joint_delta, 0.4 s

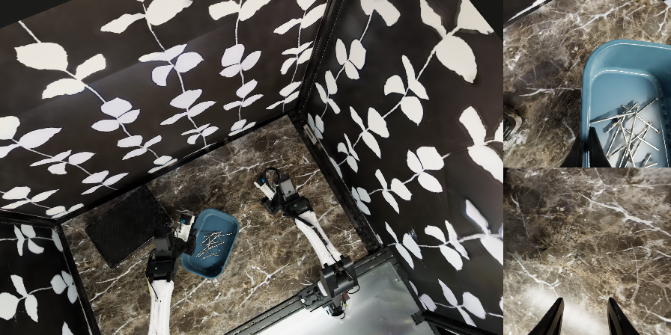R joints -4 98 76 -42 -21 -15, 418 -273 134, 45 32 -83, 31 -93 -19, 41. L joints -25 115 100 -40 23 16, 437 27 155, 29 -58 -76, -77 -61 18, 7. Camera 266 -115 1415, 22 -13 -97, -49 -87 1

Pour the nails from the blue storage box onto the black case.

R500500500500500500501 L500505499499500498493
